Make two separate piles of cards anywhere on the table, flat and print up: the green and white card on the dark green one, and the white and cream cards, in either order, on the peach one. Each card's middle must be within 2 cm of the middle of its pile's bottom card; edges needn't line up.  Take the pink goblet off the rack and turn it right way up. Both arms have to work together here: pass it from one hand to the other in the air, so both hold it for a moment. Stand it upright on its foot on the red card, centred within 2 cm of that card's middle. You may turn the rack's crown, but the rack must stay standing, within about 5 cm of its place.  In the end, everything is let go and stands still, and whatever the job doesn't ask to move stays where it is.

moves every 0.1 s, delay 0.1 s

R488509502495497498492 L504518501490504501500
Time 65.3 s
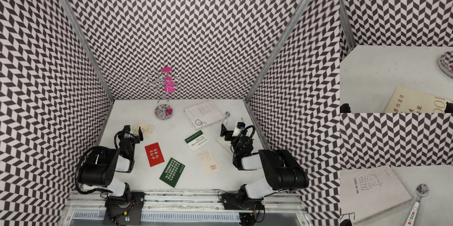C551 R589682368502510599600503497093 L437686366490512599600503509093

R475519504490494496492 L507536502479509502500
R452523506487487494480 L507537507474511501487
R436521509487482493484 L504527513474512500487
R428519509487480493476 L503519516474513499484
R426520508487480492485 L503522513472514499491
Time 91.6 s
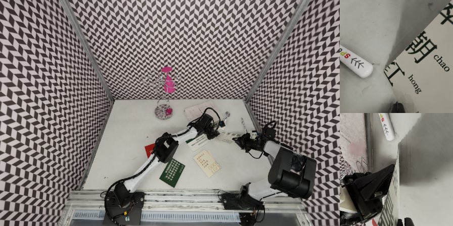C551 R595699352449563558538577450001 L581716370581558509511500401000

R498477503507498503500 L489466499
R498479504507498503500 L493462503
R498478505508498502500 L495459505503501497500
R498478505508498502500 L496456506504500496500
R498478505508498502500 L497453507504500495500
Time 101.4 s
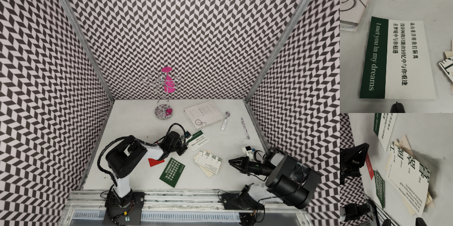C551 R579698315422550538547587482021 L524708347569559542553499415000

R494501490494499503500
R495501492496499502500
R496501495497500501500
R498501497
hold
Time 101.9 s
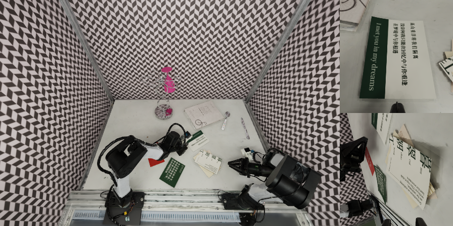C551 R577698312421550535545587479021 L524708347569559542553499415000

hold
hold
hold
R503506513500495493506 L501489501501500500500
R506512525500490487506 L502477502502500499500
R499513547505478476515 L502483502
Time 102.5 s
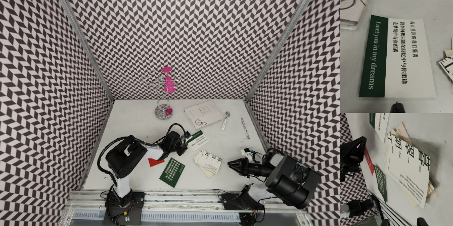C551 R577699312421552532547585477025 L524708347568560541553499415000

R493511564510471470512 L504492504503500498500
R484509577514468464518 L503505503501500499500
R482509584516471462512 L502511502
R477508586518475461512 L502511502
R475507588520478461506 L502508502
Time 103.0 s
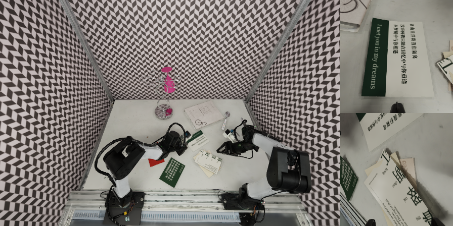C551 R568701334437577506577562516050 L523707347568560542553499415000

R473506582521481464500 L503502503
R472504578521483468500 L503500503
R475503567519487475500 L503501503
R475501559518489482500 L502501502
R486507539513494489500 L502501501
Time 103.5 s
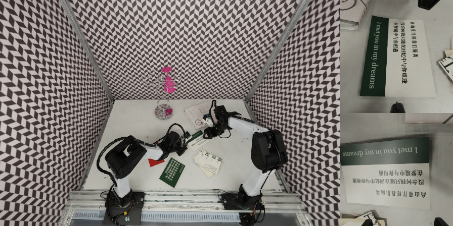C551 R554702360468594510584524548054 L524708347569559542553499415000

R494514524509496493500
R499516513505499496500
R499516510503499498500 L500499501
R498513509
R497509510503499500500
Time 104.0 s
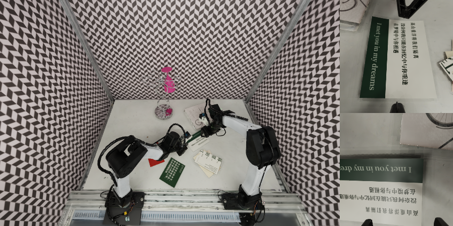C551 R553705364475596513584515552054 L524708347569559542553499415000

R496506510504499500500
R496506510504499500500
R495506510504499500500
R496505511504499500500
R497505510504499500500
R497503507
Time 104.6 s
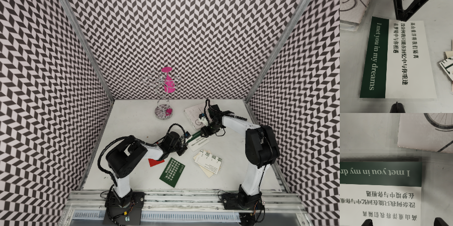C551 R553706365475596514584514552054 L524708347569559542553499415000

R498501504
R498500501
hold
R499500498
hold
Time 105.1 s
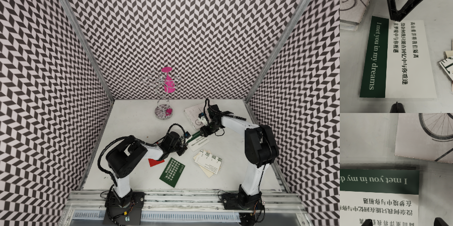C551 R553707367475596516584513553054 L524708347569559542553499415000

hold
L501498500
R498511502 L505507502
R496523506501500501500 L508515505502500499500
R496526506 L507520505
R497523505 L504519502
R497514506 L504511501502500497500
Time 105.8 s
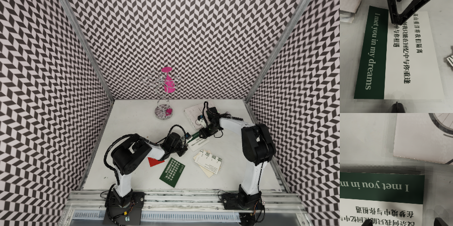C551 R552714366476596514584514553054 L524714348568561542553499415000

R497509507503501502500 L503508501503500497500
R498510504501502501500 L501512498501500498500
R498513501 L499516496
R496511497 L498513495
R493509493 L497513494
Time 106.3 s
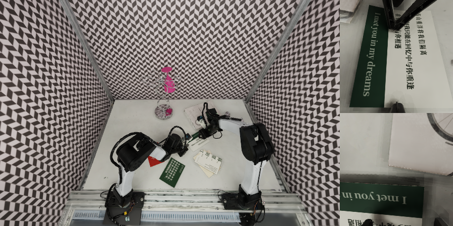C551 R552716368475595518584512553054 L526716350570557544553500415000

R491508490498502499500 L495513492497500502500
R489507487497502500500 L495513492497500503500
R487506485496502501500 L494514492497500503500
R487505484496502501500 L495513492497500503500
R488505481494501501500 L495513492497500503500
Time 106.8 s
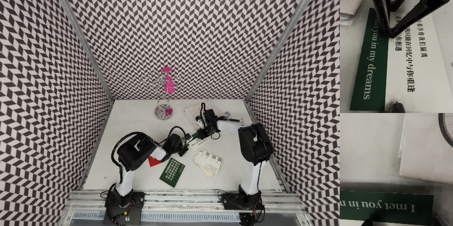C551 R549716368477595521584509553055 L526716350570556544553500415000

R489504477493500501500 L495513492497500503500
R489500476491499503500 L495513492497501503500
R489495474489499505500 L495513493496501503500
R488487473487498508500 L496512494496501503500
R486479471486498511500 L496512494496500504500
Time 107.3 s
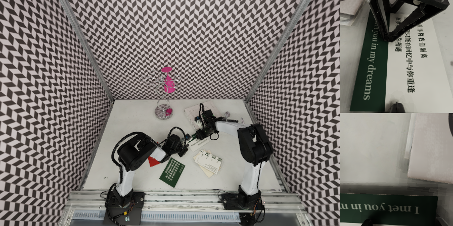C551 R548716368479595522585507553055 L526716350570555545553501415000

R482471472484497516500 L496512495496500504500
R477464474484495522500 L495512495496500504500
R474461478483495528500 L496512494496501504500
R472462479483495531500 L496512494496501504500
R473466479482495533489 L496512494496501504500
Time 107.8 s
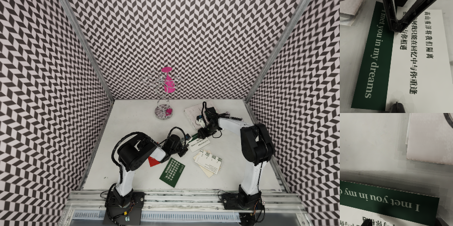C551 R549711365471595512584519550055 L526716350570555545553501415000

R474471480481495534489 L496512494496500504500
R474475479480495535486 L496512494496500504500
R473480477479495535492 L496512494496500503500
R472480476478495535490 L496512494496501503500
R471478474477495535493 L496512494496501504500
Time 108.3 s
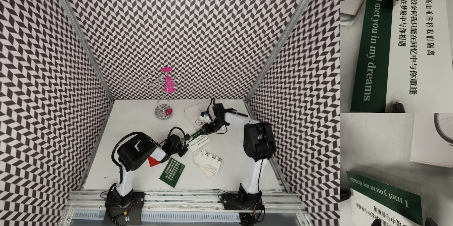C551 R550706367449586502576544547037 L526716349570555545553501415000

R472480477478496533490 L496512494496501504500
R474483479479498532493 L496512495496500504500
R473481475480498527470 L492518491493500506500
R481481479484499519474 L489524487490501509500
R488466487490499514490 L486507485491501509500
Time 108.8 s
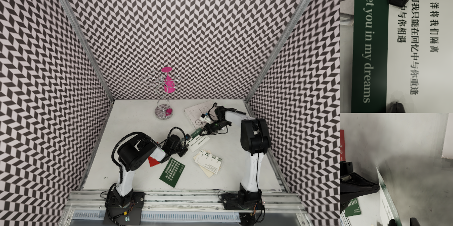C551 R545703363426565486558574535006 L526716349570555545553501415000

R496469489495497506500 L482492483491501509500
R498470493495498505500 L482484484492501507500
R498473497496500506500 L487478489496500504500
R498477499497501506500 L496472498501500499500
R499481500497501506500 L501468504504500496500
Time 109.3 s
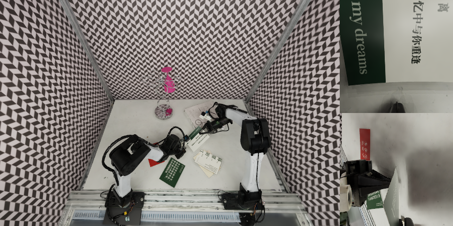C551 R543696361422560481552578533001 L521716344564566539553498415000

R498482502498501506500 L504464508506500494500
R498482503498501506500 L507461510508500492500
R498485502497501506500 L509458512509500491500
R499487502497502506500 L510455514510500490500
R499488502497502506500 L511453515510500489500
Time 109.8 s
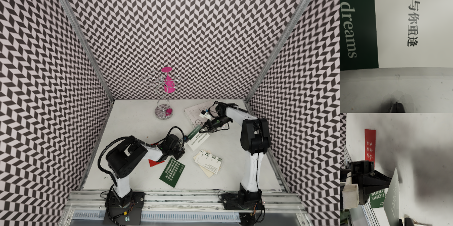C551 R543694361421559481551579534001 L519716342562570536553497415000

R500488502497502506500 L511452515511500489500
R500488502497502505500 L512454516511500489500
R500489502497502505500 L512457516511500489500
R500489502497502505500 L512459516510500489500
R500490502498502505500 L511459515510500489500
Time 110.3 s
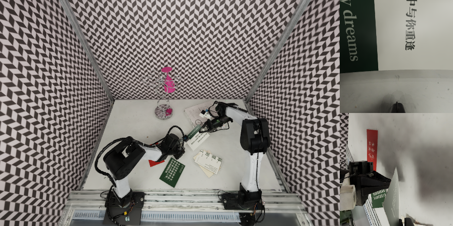C551 R542693361421558480550580533001 L518714342562569537553497415000

R500490502498502505500 L512459515510500489500
R501492501498502504500 L512459515510500489500
R501494501498502503500 L511463514510500490500
R500497500 L510471512508500492500
L508482509505500494500
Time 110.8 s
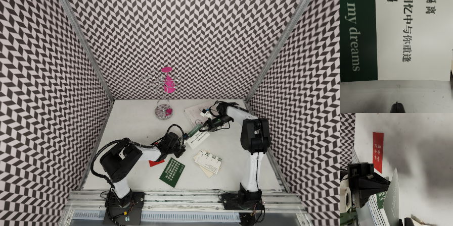C551 R542690362418554481547583531001 L520707344566564540553498415000

L506490506503501497500
L504494504
L502497503
hold
L499502500
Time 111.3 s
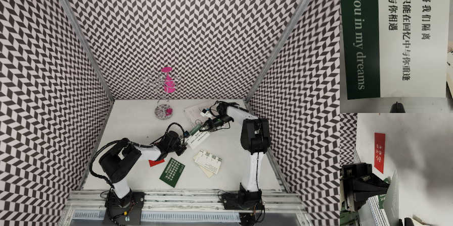C551 R542690362417553481547583530001 L522703345569559542552499415000

L499502500
L499502499
L499502500
L499502500
L499502499
L499502499
L499503499
L499502499
R491500494501497500500 L487495505499493502500
R481500487501496500500 L476488512498486503500
R467500471500492501500 L464464521502479501500
R454497456500488502500 L457443527506475498500
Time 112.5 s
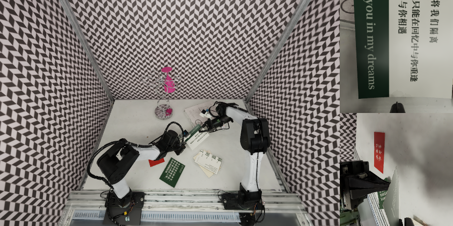C551 R540692360418553479547584529001 L519701347566560545556500417000

R448489449502486503500 L454431530508473496500
R447482450504486504500 L453429530508472495500
R449481452504487505500 L452433529507472495500
R450484453503487506500 L451438528507472496500
R451486451502487506500 L450438526507472495500
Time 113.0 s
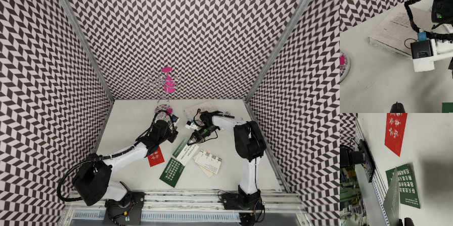C551 R520693338425552460540585534001 L504671359554546571578505438000

R451487449502486506500 L449436525507472495500
R455486451503487506500 L449433524508472494500
R458485454503488506500 L449431524508473493500
R468486463503490506500 L454437522508475493500
R475488470503491507500 L457443520507477493500
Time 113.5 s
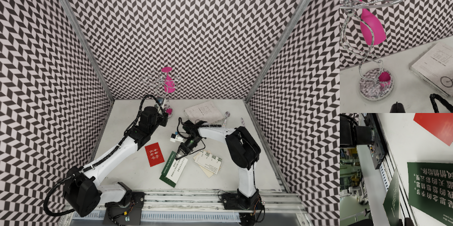C551 R502694316434550444531586540001 L488642370532531589593504465000

R488493487503495506500 L466457515505482494500
R497498501503498505500 L473467512504486495500
R502501508503500504500 L485486507502491497500
R502504510502500503500 L494499504500495499500
R502503508 L498506503498497500500
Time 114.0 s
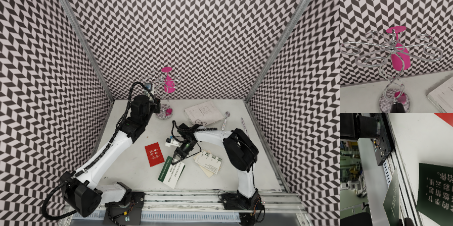C551 R499694311436549440526586543001 L478624375519520596598500480000

R501502506 L498506503498497500500
R499497504502500503500 L498506503498497500500
R499495503502500503500 L498505503499497500500
R499495503502500503500 L498505503499497499500
R499496503502500503500 L499504502
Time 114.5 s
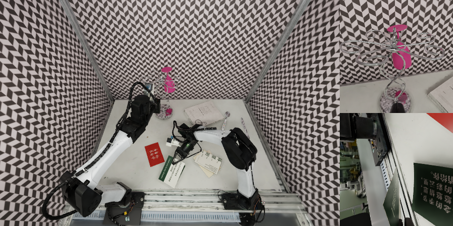C551 R499696312436549440526587542001 L478625375518521596598501481000

R499496503502500503500 L499502501
R499496503502500502500
R499496502
R499496501
R499496501
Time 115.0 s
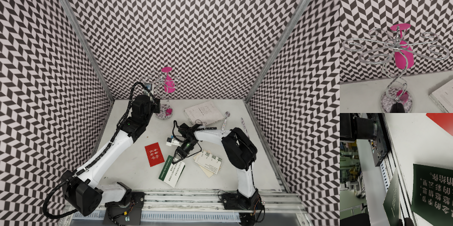C551 R499696313436549441526586543001 L477626376516521596599500484000

R499496501
R499496501
R499497501
R499497501
R499497500
R499497500
R500498500
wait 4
R499510503501500501500
R499520506502499502500
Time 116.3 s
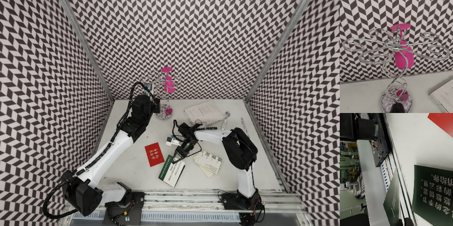C551 R499695313435549441525586544001 L477626376516521596599500484000

R500524504501499501500
R502527501498500499500
R503525499497500497500
R503522497496500497500
R504522497496500497500
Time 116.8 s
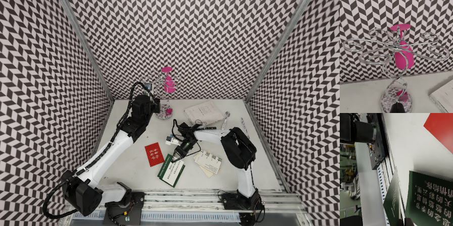C551 R498697315434549443521585548001 L477626376516521596599500484000

R504523496496500497500
R506524494496499496514
R508524493496498496514
R511529500495498496515
R515536506495499495500
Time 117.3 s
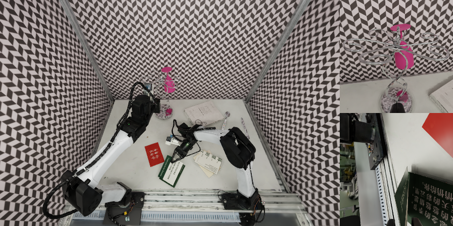C551 R498698316433548443520585549014 L477626376516521596599500484000

R519539510494499494506
R521538510494499494500
R522529510494498494500
R523523510493498493500
R524508513492498493500
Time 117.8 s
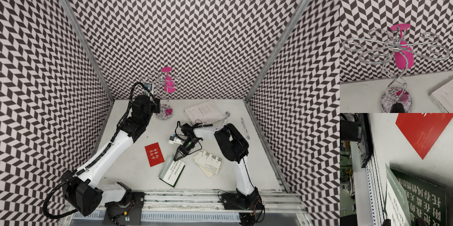C551 R503707322434548442521586547021 L477626376516521596599500484000

R524497514492499492500
R519484513495499494500
R514476511497499495500
R510487501496499495500
R509498494495498494500
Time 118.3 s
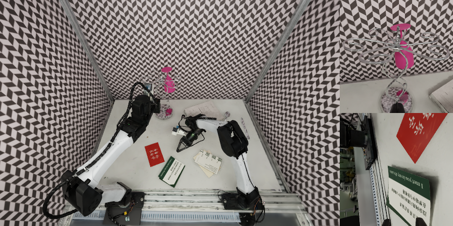C551 R506699333432547444520585548021 L477626376516521596599500484000

R509507490494498493500
R508508491495498494500
R507508493496499494500
R507508494496499495500
R506508495497499495500
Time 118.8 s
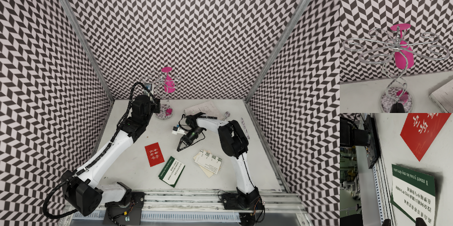C551 R507697332433547443521586546021 L477626376516521596599500484000

R505508496497499496500
R503507497498499497500
R502506498
R501506499
R500505500
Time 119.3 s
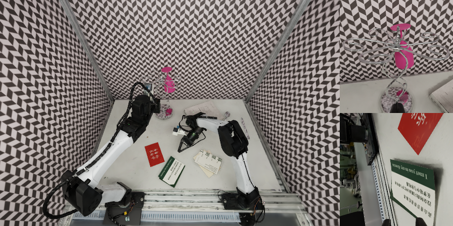C551 R509698331435549441524586545021 L477626376516521596599500484000

R500503500
hold
hold
hold
R497496521509507506509 L505499515501501500500
R495492542519513512509 L510498529502502500500
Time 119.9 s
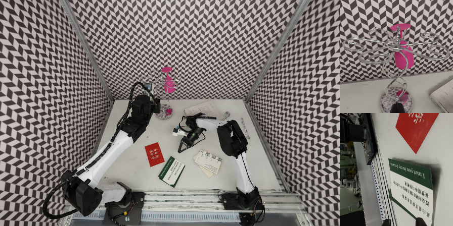C551 R509699331435549441524586544023 L477626376516521596599500484000

R504479560528520517520 L514499541
R510459571535524521516 L513495545
R512445575538524523523 L516489542504504499500
R511440574539522524514 L520485541505507499500
R509445568537519522520 L517485535505511499500
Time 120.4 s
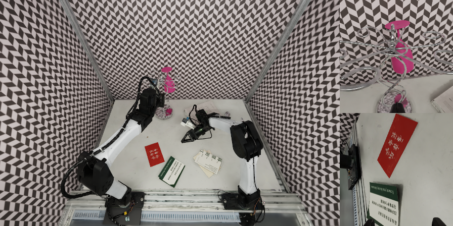C551 R516695350418551475528574562054 L483631391517524595598500482000

R509449562535518521513 L511488529504515500500
R510449559534517519519 L499490518503518500500
R512445557535517519512 L493487511504520500500
R514443556536516518517 L490489507503523501500
R516443553536516517511 L490492506502525501500
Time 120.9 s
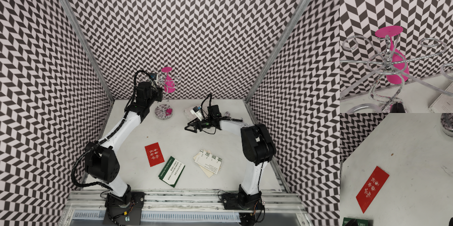C551 R522687371408539511533557575084 L481632401532524592595499467000

R516439552537517517506 L487494509501526501500
R517437551537518517500 L486499511500526501500
R515440551536518518500 L486502514498527501500
R514446552535518519500 L487505516497527501500
R509454549532516519500 L490503518497527500500
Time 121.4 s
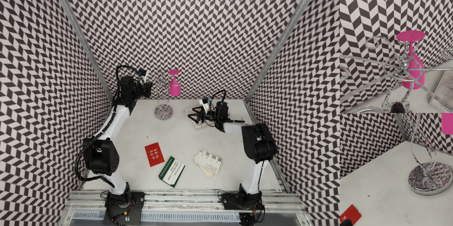C551 R529675389409514540542535584092 L471631407553523581584499445000

R504452547531514519500 L491503519497526500500
R501452537528511517500 L496504516496525500500
R498456527524508514500 L499506513495523499500
R498463513518505511500 L501500513500519500500
R499469505514504508500 L500494515504516500500
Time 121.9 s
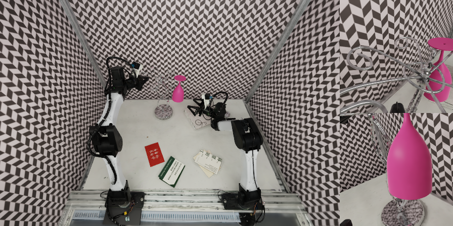C551 R530671406415491552549522584092 L465630419572522566568498426000

R499473500510503506500 L497494500503512500500
R499476498509502505500 L494498484499509500500
R498478498508501504500 L486500468495507500500
R498479498507501504500 L479492460495505500500
R498481498507501504500 L472474456502504502500
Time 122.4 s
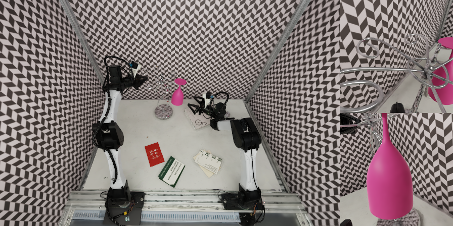C551 R531668407417486554551519584092 L462632420579522558560497420000

R498485498506501503500 L468464455508504504500
R498489498504500502500 L476480452510507507514
R499494499 L486503449508509510511
R500497500 L496528442505511512526
L501538438506512514517
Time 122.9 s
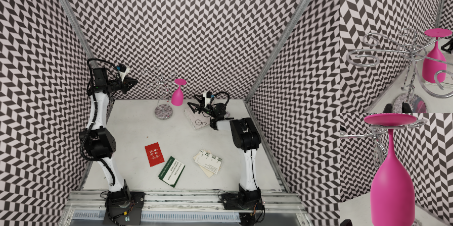C551 R530664406418481553551516585092 L450626407578523558559507419012

L503541434507512514523
L504537433509512514514
L505532437509512512508
L506530443508511511500
R500502499 L505523455506509507500
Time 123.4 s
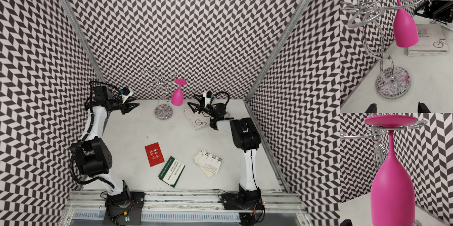C551 R530663407418480553551516585092 L451646382579535550546520413041

R500502499500499498500 L506518464503507504500
R500502499 L504508478502504502500
R500502499 L503501486501503500500
R500502499 L501496491
L501495492
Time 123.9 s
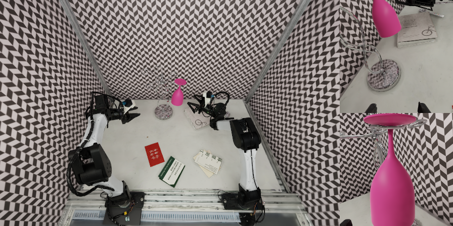C551 R530664407418481553551517585092 L452653373580538547539526412041

L501495492
L501495492
L502495493
L502496494
L502497496
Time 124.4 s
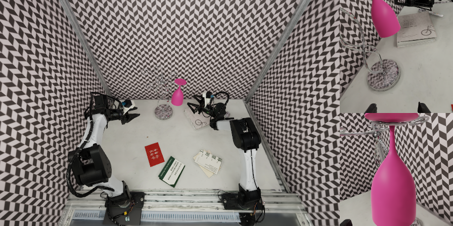C551 R530664406417482552550516585092 L452653372580538547539527412041

R500498499 L501498498
R500498499
hold
hold
hold
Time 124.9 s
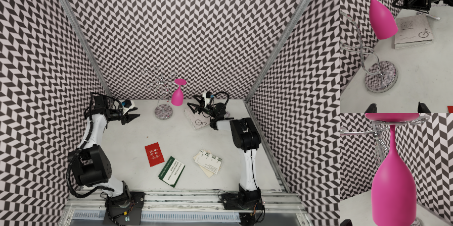C551 R529665406417482552550516585092 L452652371581538545538525411041

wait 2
R490502500501493504500
R480506500502485508500
R474514507503483509500
R470531511500483508500
R469536511496488505500
R471529511496493504500
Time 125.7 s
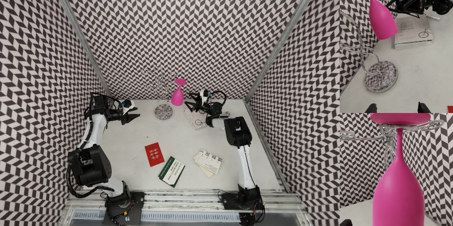C551 R523665410412472539537513592092 L452652371581538545538525411041

R472518508497497502500
R475514508497499501500
R482517509496501501500
R485522511494502500500
R488526513494502500500
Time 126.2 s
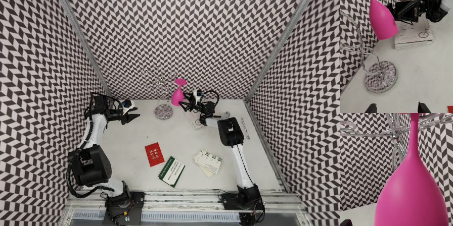C551 R513665411411469532530512595092 L452652371581537545538525411041

R488526512494502500500
R489524511494502500500
R489522508495502500500
R490520507496501500500
R490519507497501500500
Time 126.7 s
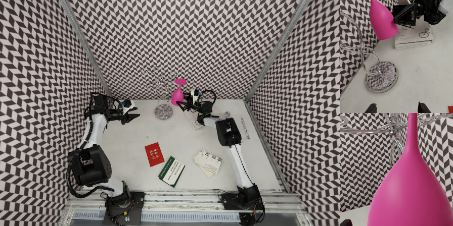C551 R510666413411469533530513595092 L452652371581537546538526411041

R490520507496501500500
R492522507495501500500
R494523506495501500500
R496523506495501500500
R497523506495502500500
